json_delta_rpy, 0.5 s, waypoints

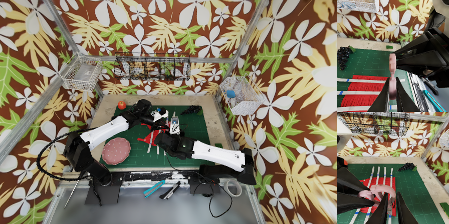R 231 -118 266, 92 -8 -38, -7 -100 6, 20. L 238 -72 255, -14 -90 -41, -98 7 19, 9. Camera -119 -60 880, 60 -3 -80, -2 -100 2

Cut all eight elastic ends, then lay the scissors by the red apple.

{"right": {"position": {"x": 2.1, "y": -0.3, "z": 0.5}, "rotation": {"roll": -0.1, "pitch": 0.0, "yaw": -0.1}, "grip": 0.00}, "left": {"position": {"x": 0.1, "y": 0.0, "z": -0.1}, "rotation": {"roll": 0.0, "pitch": 0.1, "yaw": 0.0}, "grip": 0.00}}
